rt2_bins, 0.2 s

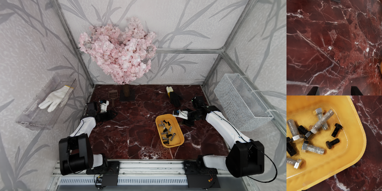R 273 -210 144, 26 39 -88, 96 -21 19, 59. L 325 267 124, 54 -54 -65, -10 -80 59, 33. Camera -115 61 880, 63 -1 -77, 0 -100 1

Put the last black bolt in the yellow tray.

0 128 128 128 128 128 128 90 128 128 128 128 128 128 160
